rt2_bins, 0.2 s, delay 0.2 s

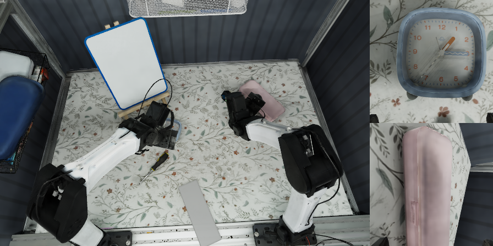R 475 -273 69, 68 -54 -49, 28 -43 86, 78. L 346 97 78, 34 -13 -93, -29 -96 3, 89. Camera 19 10 836, 45 0 -89, -5 -100 -2

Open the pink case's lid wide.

0 128 128 128 128 129 129 32 128 128 128 127 128 127 0
